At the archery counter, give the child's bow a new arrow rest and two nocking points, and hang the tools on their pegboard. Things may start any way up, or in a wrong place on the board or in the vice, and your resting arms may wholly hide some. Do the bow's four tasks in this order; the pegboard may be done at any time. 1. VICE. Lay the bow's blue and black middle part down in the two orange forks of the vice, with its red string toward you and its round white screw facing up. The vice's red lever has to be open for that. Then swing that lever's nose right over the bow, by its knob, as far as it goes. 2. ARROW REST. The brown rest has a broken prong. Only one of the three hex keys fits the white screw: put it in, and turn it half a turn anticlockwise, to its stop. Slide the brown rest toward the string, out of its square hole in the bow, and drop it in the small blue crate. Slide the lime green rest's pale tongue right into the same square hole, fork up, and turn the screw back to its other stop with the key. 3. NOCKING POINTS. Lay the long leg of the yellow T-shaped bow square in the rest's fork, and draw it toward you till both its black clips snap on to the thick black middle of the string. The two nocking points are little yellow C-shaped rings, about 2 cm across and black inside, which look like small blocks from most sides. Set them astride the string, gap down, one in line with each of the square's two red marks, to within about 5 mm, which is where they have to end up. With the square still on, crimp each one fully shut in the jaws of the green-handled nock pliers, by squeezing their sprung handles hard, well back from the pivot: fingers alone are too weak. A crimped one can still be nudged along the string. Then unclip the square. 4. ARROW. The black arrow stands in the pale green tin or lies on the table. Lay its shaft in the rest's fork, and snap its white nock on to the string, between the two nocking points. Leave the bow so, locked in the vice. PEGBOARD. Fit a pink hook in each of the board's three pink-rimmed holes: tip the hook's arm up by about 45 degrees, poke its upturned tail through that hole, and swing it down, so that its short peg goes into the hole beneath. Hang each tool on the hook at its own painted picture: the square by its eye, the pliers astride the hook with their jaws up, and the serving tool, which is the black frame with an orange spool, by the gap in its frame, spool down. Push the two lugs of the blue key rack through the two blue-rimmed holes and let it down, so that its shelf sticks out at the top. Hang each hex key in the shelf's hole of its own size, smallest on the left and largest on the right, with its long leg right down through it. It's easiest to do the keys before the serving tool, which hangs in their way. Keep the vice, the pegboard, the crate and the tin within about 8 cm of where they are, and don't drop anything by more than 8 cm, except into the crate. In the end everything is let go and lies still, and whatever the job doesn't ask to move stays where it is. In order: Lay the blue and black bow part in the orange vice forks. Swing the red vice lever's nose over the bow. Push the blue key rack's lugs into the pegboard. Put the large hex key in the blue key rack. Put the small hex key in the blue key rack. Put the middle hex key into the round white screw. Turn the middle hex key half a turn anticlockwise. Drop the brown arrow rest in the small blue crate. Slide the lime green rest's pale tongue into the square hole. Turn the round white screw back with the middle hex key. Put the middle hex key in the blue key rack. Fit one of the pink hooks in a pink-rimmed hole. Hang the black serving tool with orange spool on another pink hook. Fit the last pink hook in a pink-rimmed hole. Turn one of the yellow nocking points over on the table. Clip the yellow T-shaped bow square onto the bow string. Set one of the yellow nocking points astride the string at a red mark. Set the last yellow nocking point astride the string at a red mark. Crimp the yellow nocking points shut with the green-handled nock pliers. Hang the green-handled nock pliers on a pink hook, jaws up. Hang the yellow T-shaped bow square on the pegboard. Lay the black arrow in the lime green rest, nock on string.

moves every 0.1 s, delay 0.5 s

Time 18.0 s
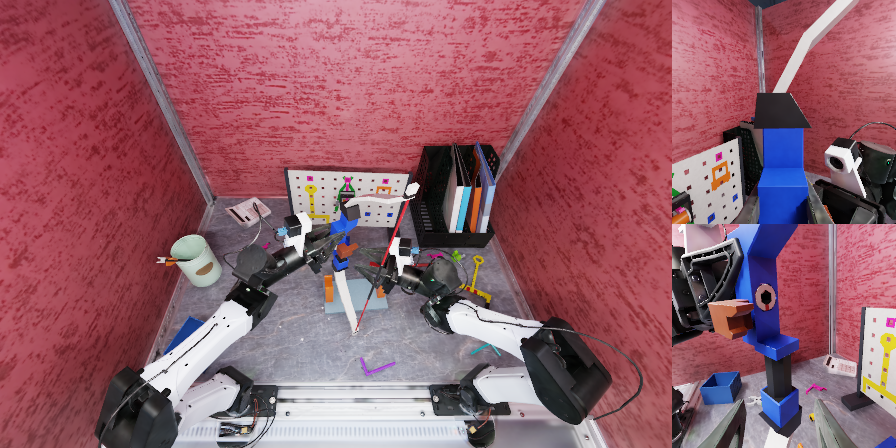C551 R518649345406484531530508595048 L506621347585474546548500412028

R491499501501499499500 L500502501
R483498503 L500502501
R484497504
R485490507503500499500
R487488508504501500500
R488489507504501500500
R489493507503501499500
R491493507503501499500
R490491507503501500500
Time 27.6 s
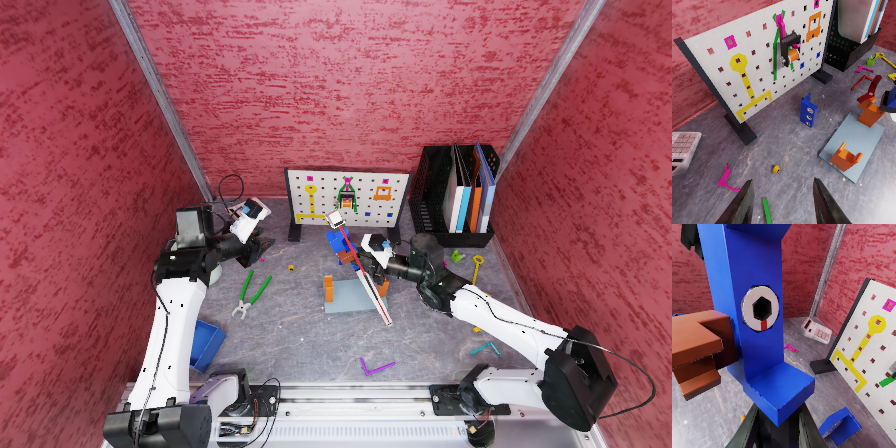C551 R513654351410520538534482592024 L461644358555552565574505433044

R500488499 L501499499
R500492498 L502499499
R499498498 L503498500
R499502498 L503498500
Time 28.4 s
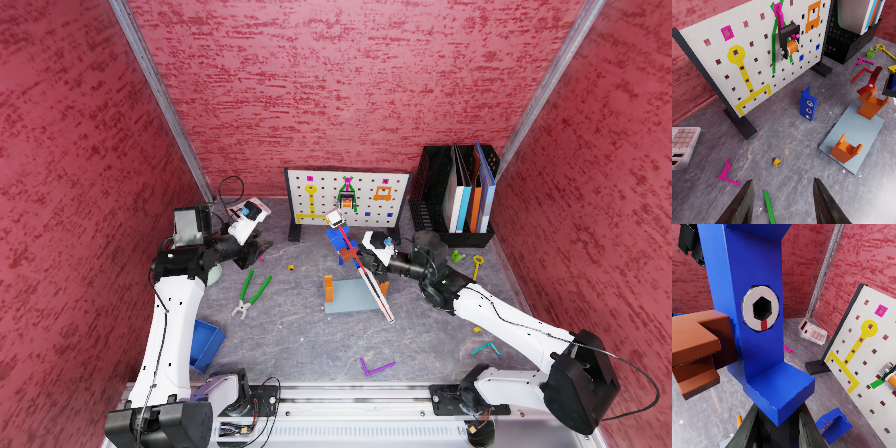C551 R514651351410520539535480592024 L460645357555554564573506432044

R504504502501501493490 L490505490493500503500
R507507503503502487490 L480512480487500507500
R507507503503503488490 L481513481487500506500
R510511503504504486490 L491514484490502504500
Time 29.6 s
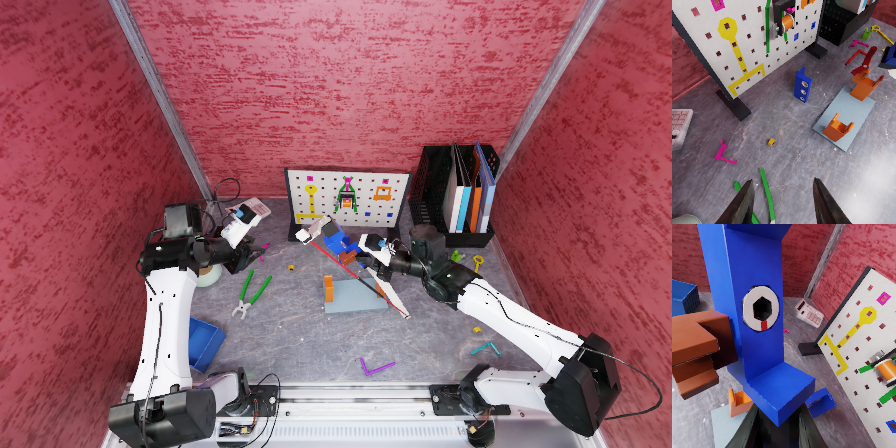C551 R517654352417536542531469590024 L455647352554563556571501430044

R515523504506505476490
R514525504505506476490
R513526505505506476490
R513527505505506475490
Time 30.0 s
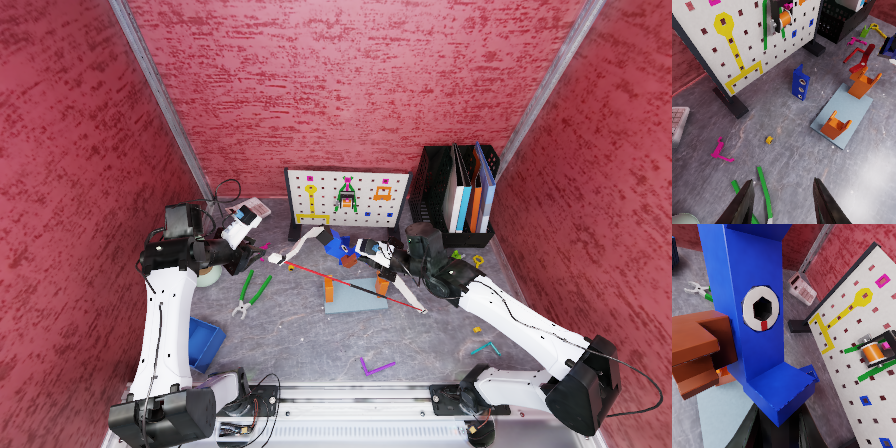C551 R521658353427549548527456586024 L455647352554563555571501430044

R514527506505506475490
R514525505506506475490
R513524505506506476490
R513523505506506476490
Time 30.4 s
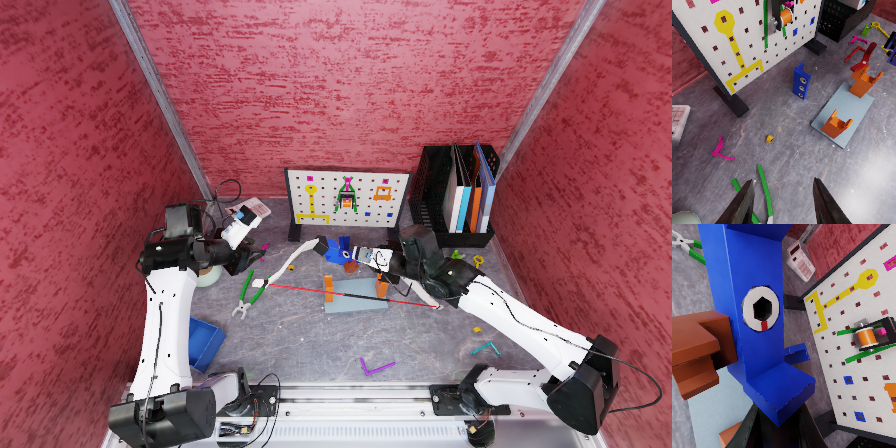C551 R524661353440559555520445581024 L455648352554564555571501430044

R513523505506507476490
R513523505506507476490
R513522505507507476490
R512522505505506481490
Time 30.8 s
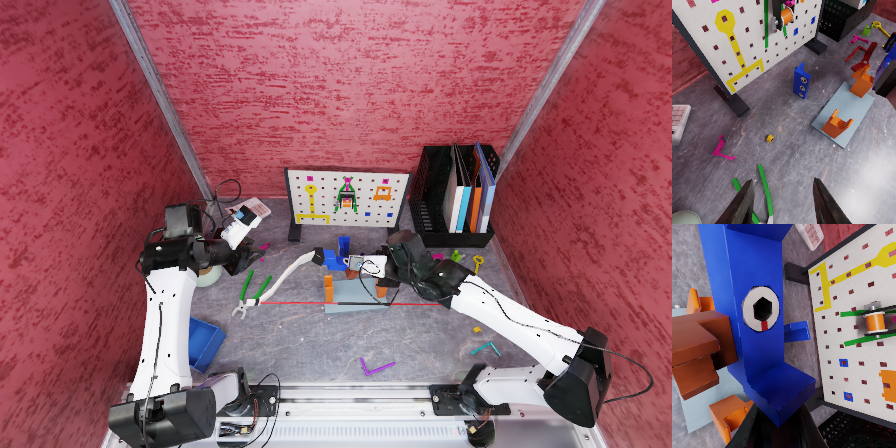C551 R527667354456567560511437577024 L455648352553564555572501430044

R511520504504505485490
R510518503503504489490
R508519502502503492490
R506522500501502493490
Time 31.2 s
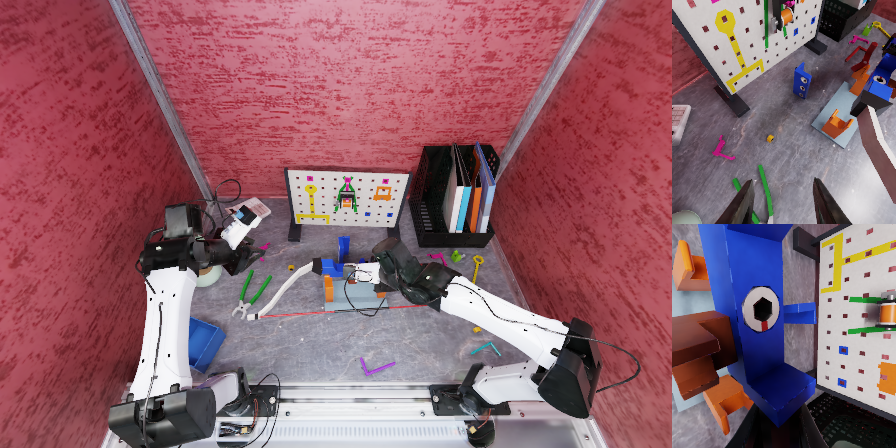C551 R529673354472570565500432573024 L455648352553564555572501430044

R505525500500502494490
R505526500500502494490
R504523500500502495490
R504520500500502495490
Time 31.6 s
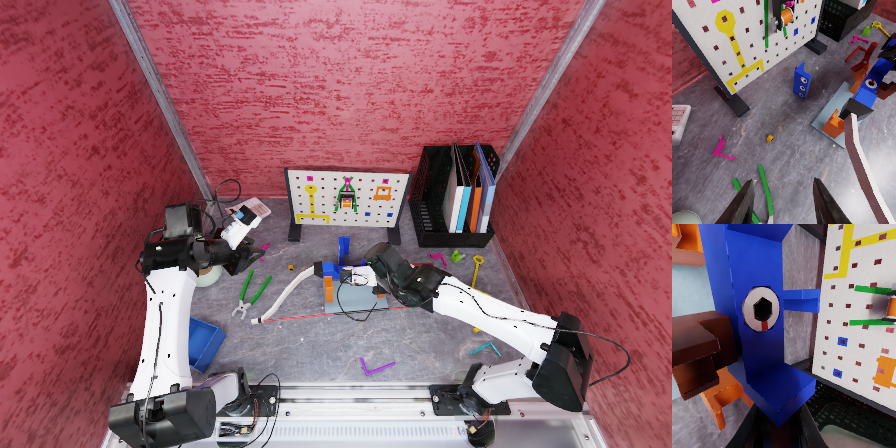C551 R530675355481570569495429570024 L455648352553564555572501430044

R504517500500502495490
R504515500500502495490
R505516499500502495490
R505516499500502495490
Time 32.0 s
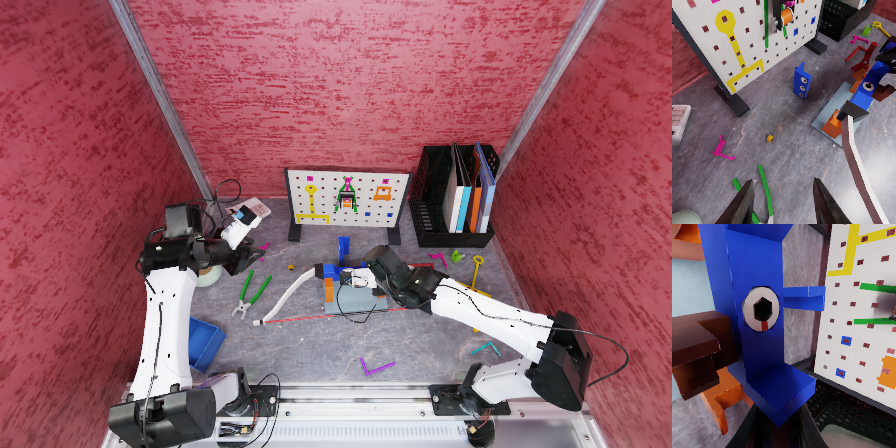C551 R531678355482570569494429570024 L455648352553564555572501430044

R505514499500501495490
R503508499500501497490
R502502500
hold
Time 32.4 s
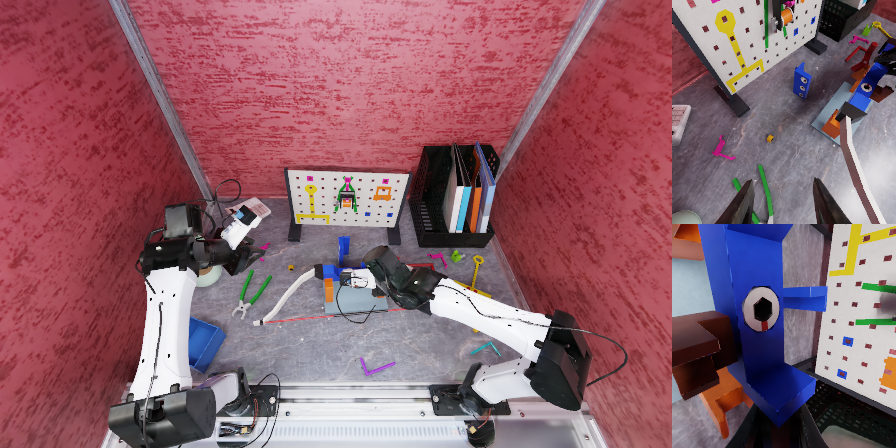C551 R531679356482570569494429570024 L455648352553564555572501430044

hold
hold
hold
hold
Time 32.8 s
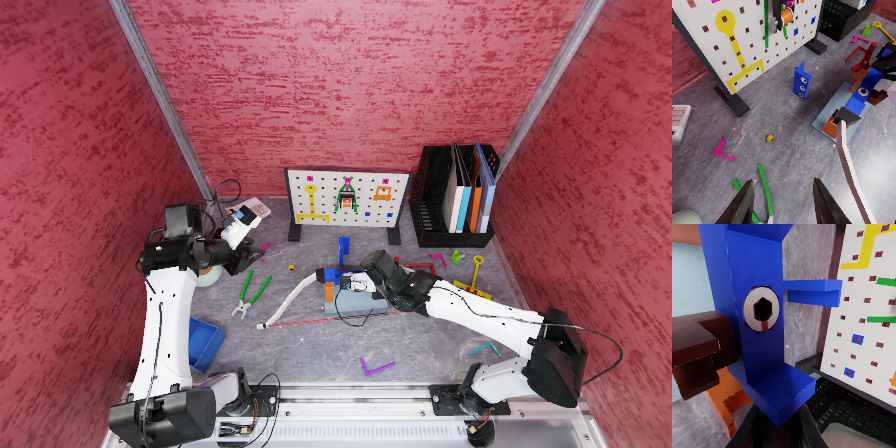C551 R532683355486571569492430571024 L455648352553564555572501430044

hold
R500502500
R500505501
R500507501500501501490
R500509501
R499509502
R499510502
R498511502
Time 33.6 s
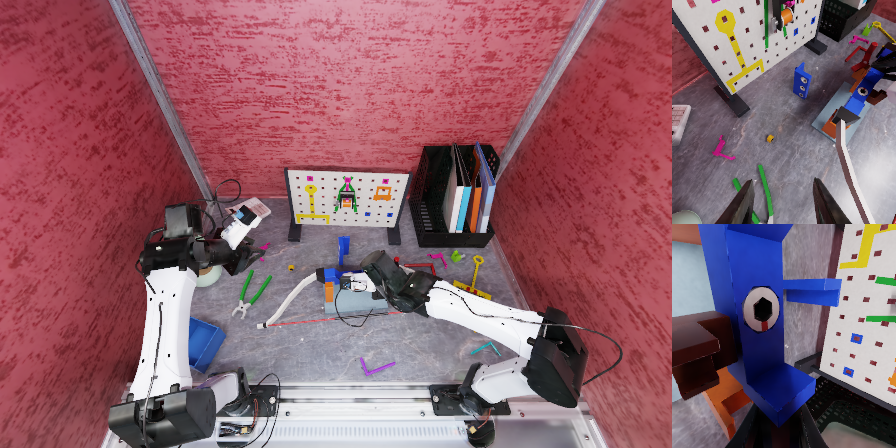C551 R532683355486571570492429570024 L455648352553564555572501430044

R498512502
R498512502
R498512502
R498512502
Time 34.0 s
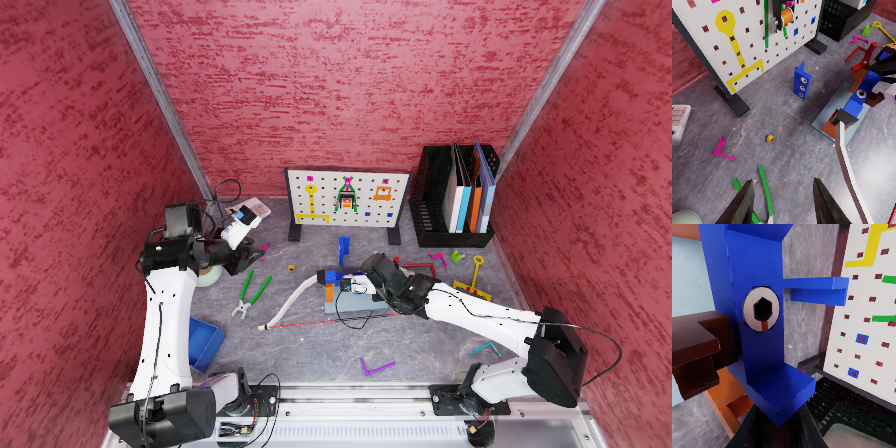C551 R532685355486570570492429570024 L455648352553564555572501430044

R498513501
R499511501
R499511500
R499511500
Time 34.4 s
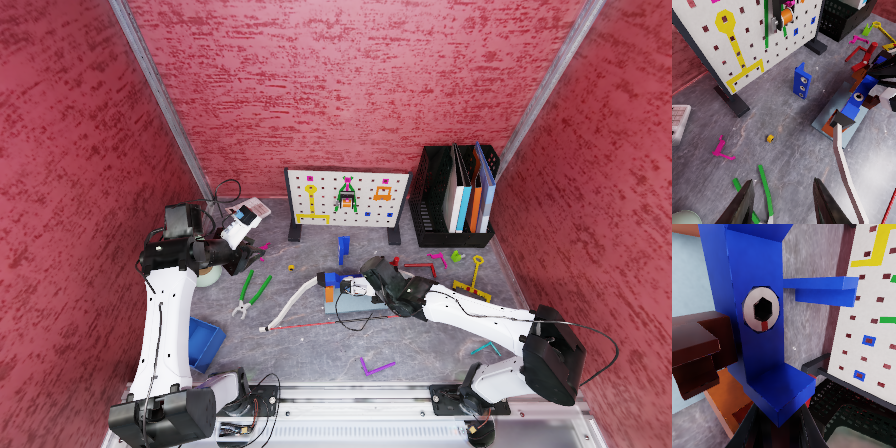C551 R532689355486570570492429570024 L455648352553564555572501430044

R499511500
R499511500
R499509500
R499509500
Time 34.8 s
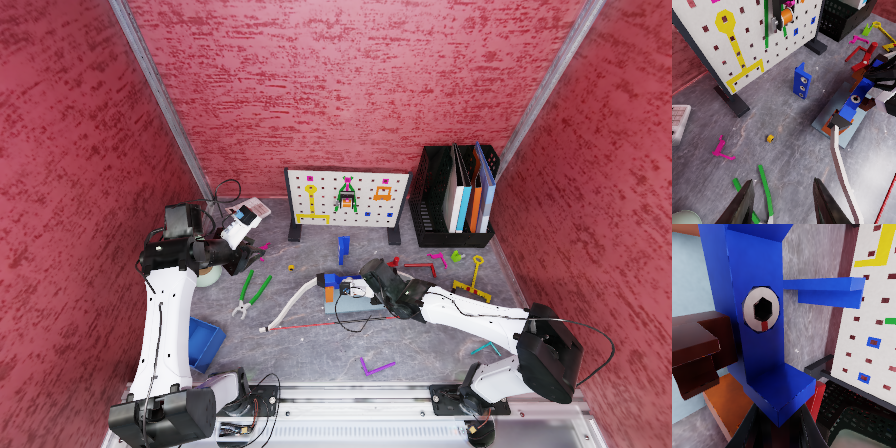C551 R532691356486570570493429570024 L455648352553564555572501430044

R499509500
R499508500
R499506500
R499504500
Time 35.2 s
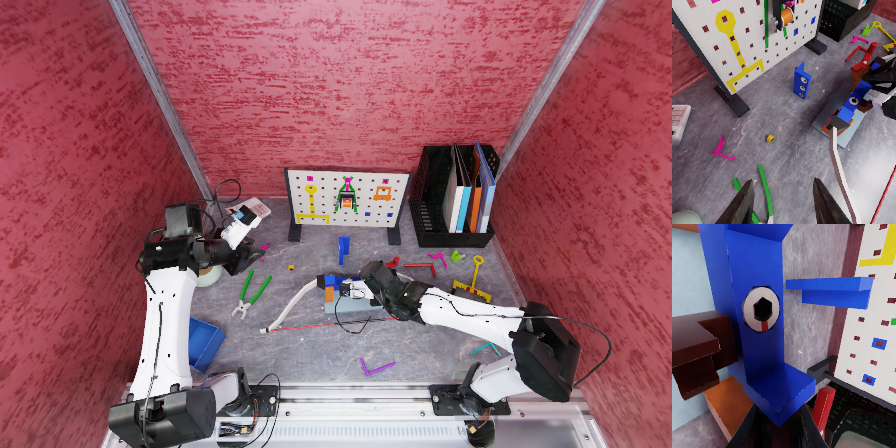C551 R532694356486570570493429570024 L455648352553564555572501430044

R499504500
R499503500
R499502500
hold
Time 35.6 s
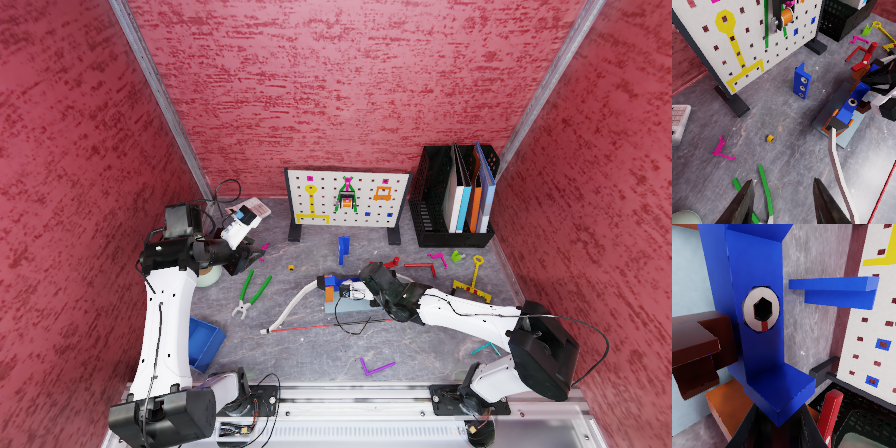C551 R532695356486570570493429570024 L455648352553564555572501430044

hold
hold
R500500500499500500514
R500500500499500500512
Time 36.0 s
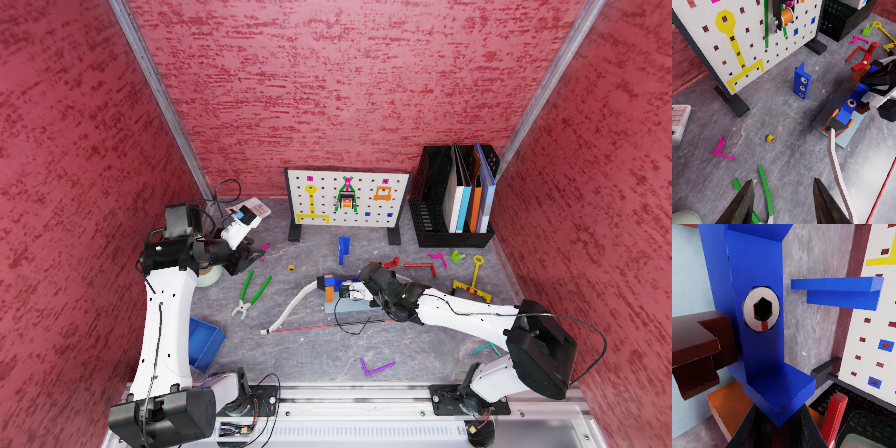C551 R532696356487570570492429570024 L455648352553564555572501430044

R500499500500500500511
R501502498
R503503498498499498500
R503503497498499497500
R503503497498499497500
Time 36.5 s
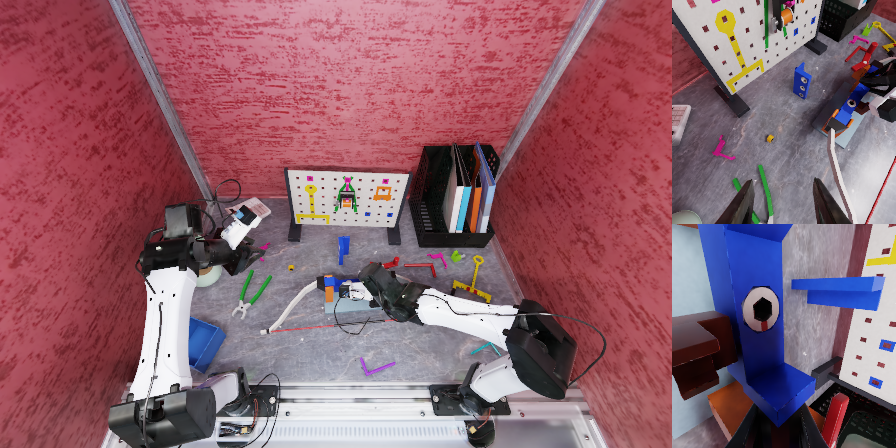C551 R532696356486570570494429570029 L455648352553564555572501430044

R503503498498499498500
R502502498
hold
hold
hold
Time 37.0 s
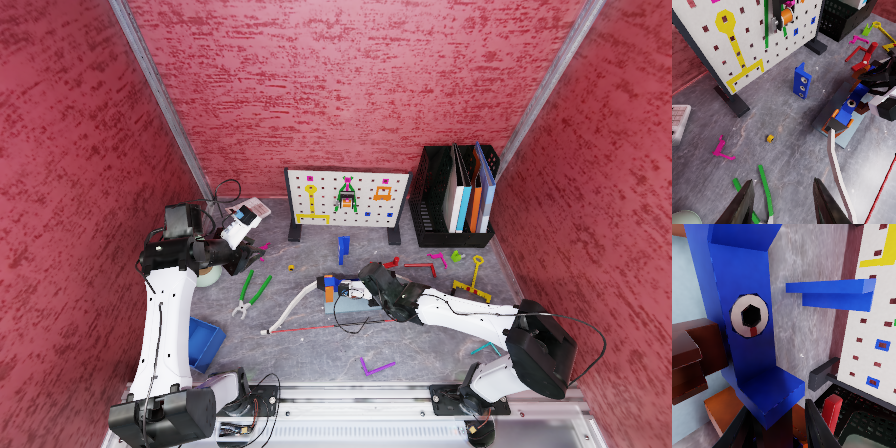C551 R531695356485569571495428569035 L455648352553564555572501430044

hold
hold
hold
hold
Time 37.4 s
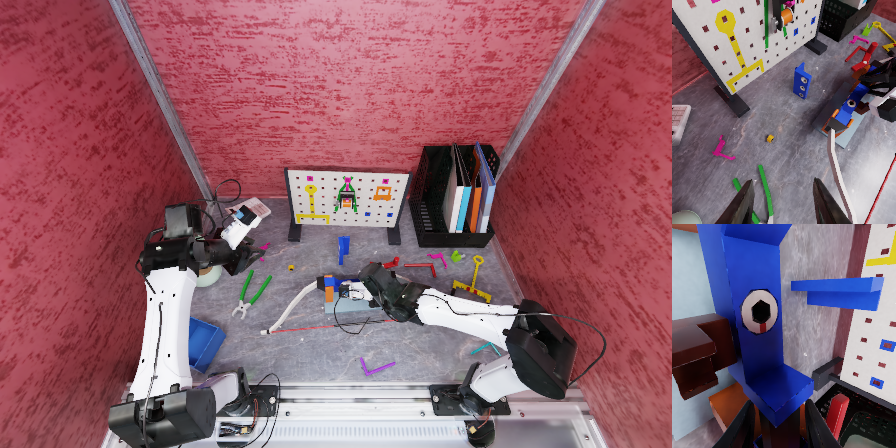C551 R531696355486571570494429570035 L455648352553564555572501430044

hold
hold
R499498499
R499497498
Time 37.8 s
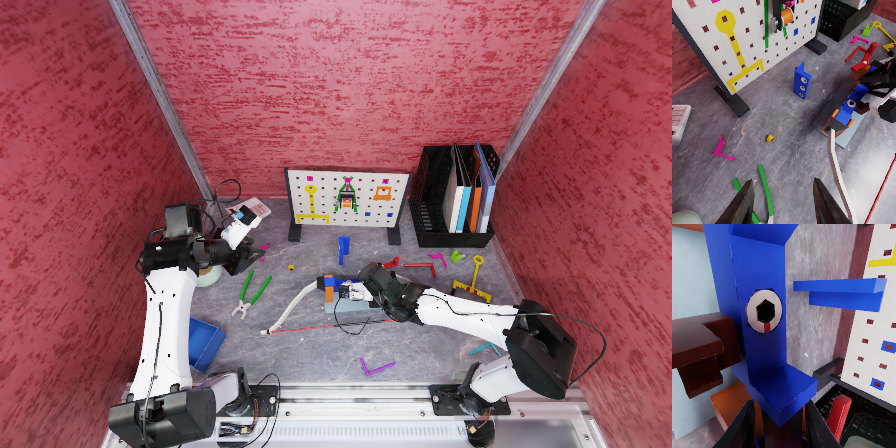C551 R531696355486571569493430571035 L455648352553564555572501430044

R500496497
R501495496
R502494496
R501493495
R502493496
R502494495
R502493495
R502493494
R502491492
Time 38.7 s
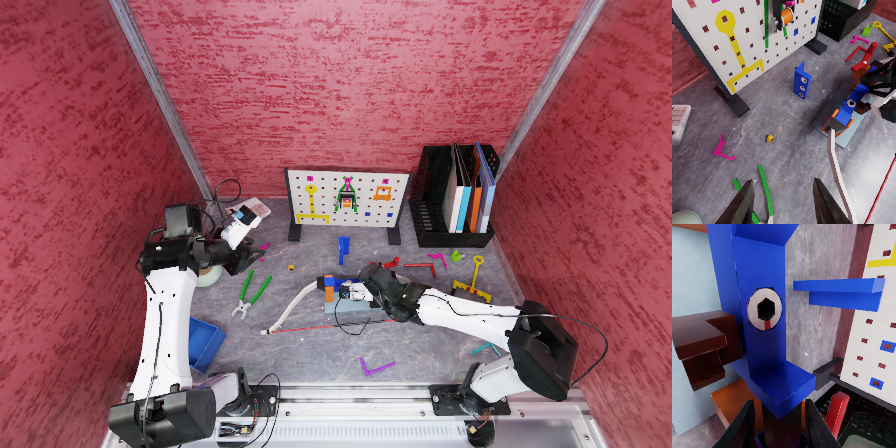C551 R532695355486571569492430571035 L455648352553564555572501430044

R503488491
R504480493500506503500
R504473496498510506500
R506469502497517510500
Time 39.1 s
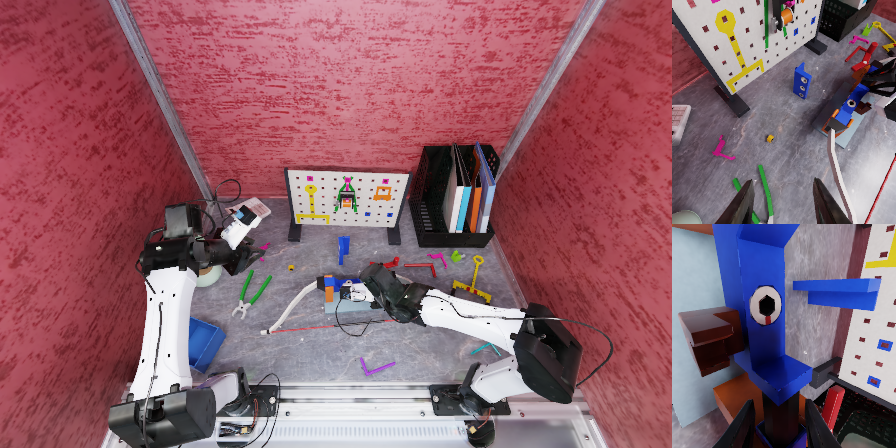C551 R532694354485571569492430571035 L455648352553564555572501430044

R509470505495521512500
R513476506493524512500
R515481505492525512500
R518488505491526512500
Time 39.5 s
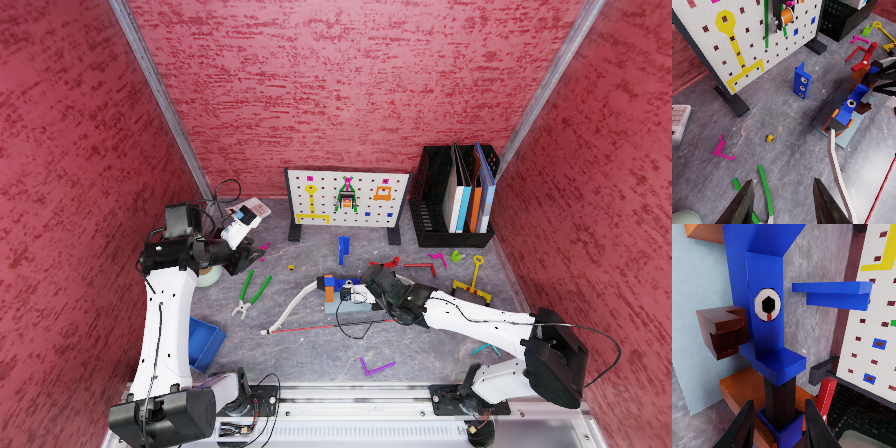C551 R532690351485571569493430571035 L455648352553564555572501430044

R518495504490526512500
R518500504490526511500
R516501503490525512500
R515502503491525513500
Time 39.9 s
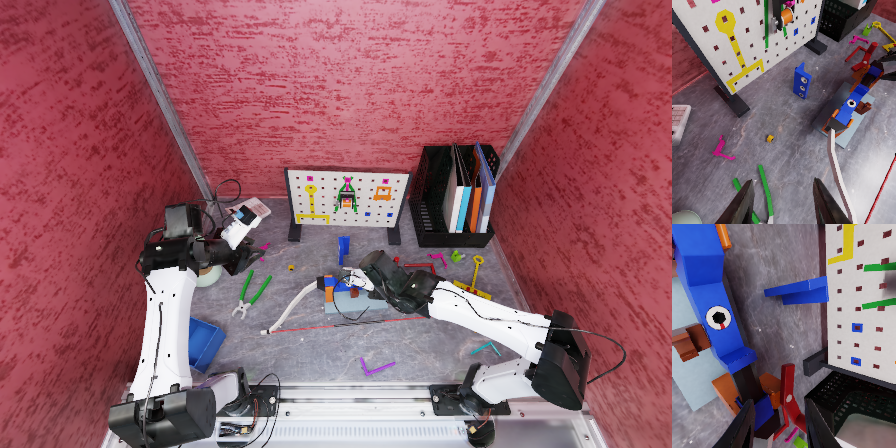C551 R531677353485571569514432572035 L455648352553564555572501430044

R514503502492525513500
R513505503492526513500
R513507503492526513500
R513509504492526513500
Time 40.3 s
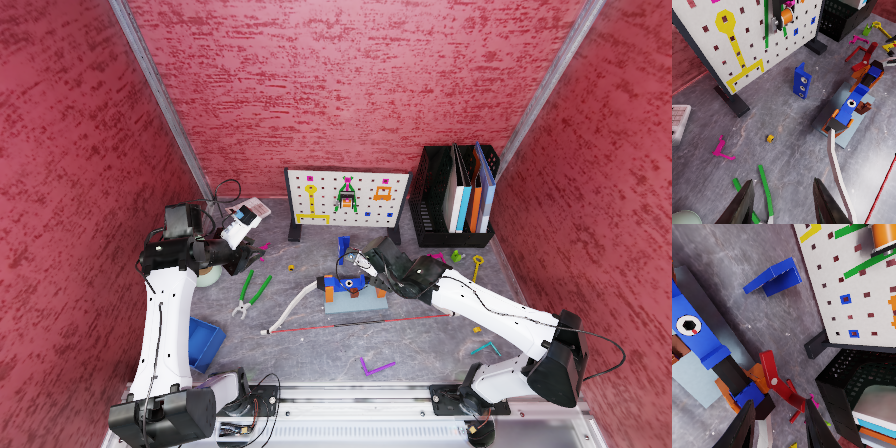C551 R534671356491573567540441570035 L455648352553564555572501430044

R514511503493526513500
R512512503494526513500
R512513503494527513500
R511513504494527513500
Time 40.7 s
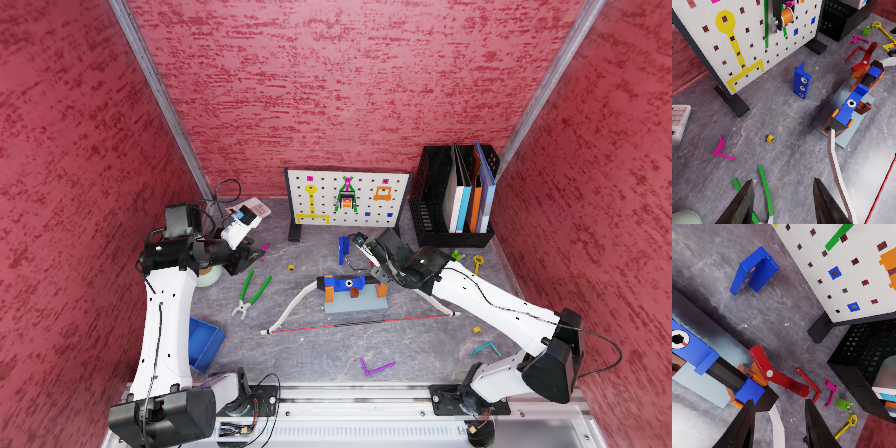C551 R538669357496576564562452562035 L455648352553564555572501430044

R512514505495527513500
R512515504495527513500
R512516504495527513500
R512517504495528512500
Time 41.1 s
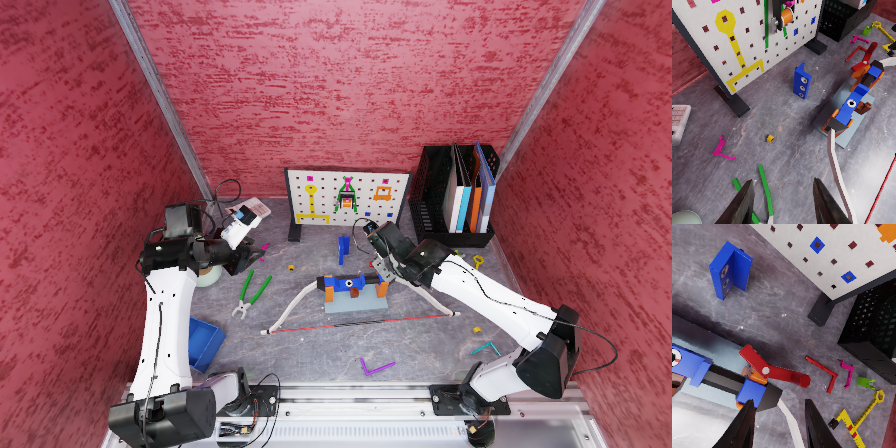C551 R541669359500579561581464547035 L455648352553564555572501430044

R511518504496528512500
R511517504496526511500
R510516503497524510500
R510516502497521508500
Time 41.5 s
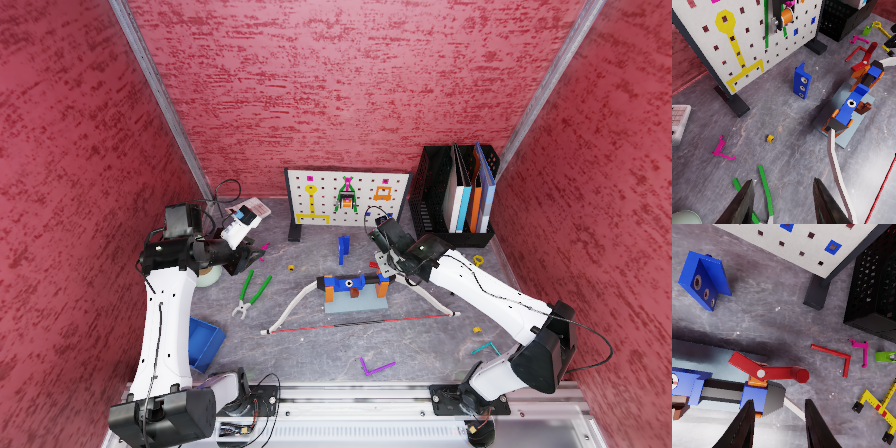C551 R544671360504582557594477527035 L455648352553564555572501430044

R509516502497519507500
R509517501497518506500
R510518501497518505500
R509517500497515504500
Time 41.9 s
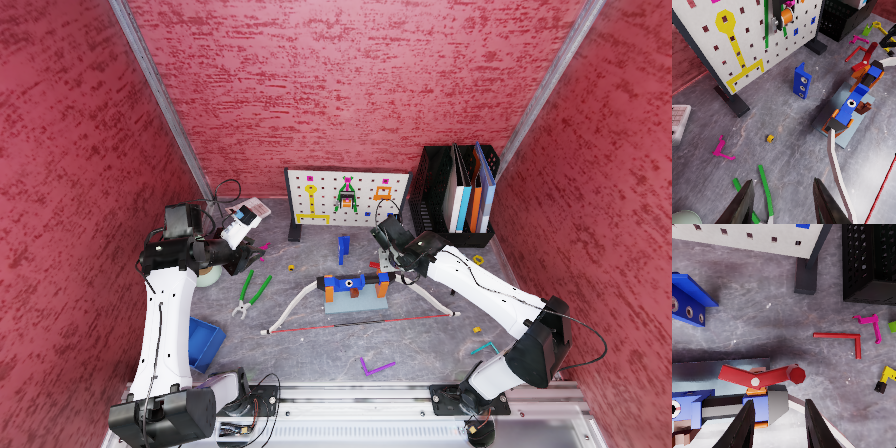C551 R547674362507584554599489504035 L455648352553564555572501430044

R508516499496511502500
R506514499496507500500
R505514498496505498500
R505513498497504498500
